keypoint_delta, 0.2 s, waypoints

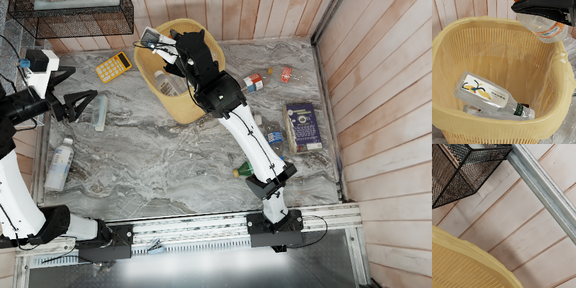R -116 628 448, -49 32 81, 56 -59 58, 30. L -308 587 305, 68 39 62, 69 -6 -73, 80. Camera 1075, 0 97 26, 100 0 0

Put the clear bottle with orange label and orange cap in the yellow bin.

R481531540520473525502509495 L500501500500499500500499500
